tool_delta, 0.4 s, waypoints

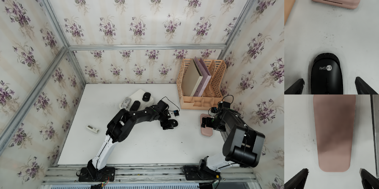R 461 825 396, 3 99 16, 97 1 -24, 89. L 210 852 451, 71 71 4, 6 -1 -100, 85. Camera 895, 0 77 64, 100 0 0

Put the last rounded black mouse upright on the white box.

R500500500500500500501 L491497525504499497501
